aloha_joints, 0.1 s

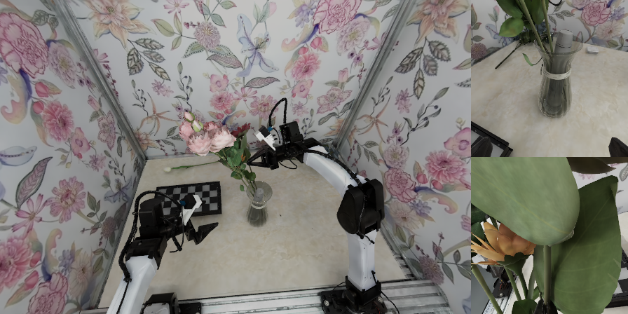R joints 19 121 112 -36 -79 -17, 403 0 297, -17 98 -13, 89 9 -45, 3. L joints 0 53 34 -12 59 27, 250 161 221, 44 -86 -27, -89 -46 1, 95. Camera -78 71 832, 69 -2 -72, -7 -100 -3
[0.007, 0.933, 0.594, -0.209, 1.032, 0.471, 1.00, 0.324, 2.109, 1.960, -0.629, -1.385, -0.289, 0.03]

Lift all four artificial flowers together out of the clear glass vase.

[0.007, 0.933, 0.594, -0.209, 1.032, 0.471, 1.00, 0.326, 2.112, 1.968, -0.650, -1.376, -0.282, 0.00]
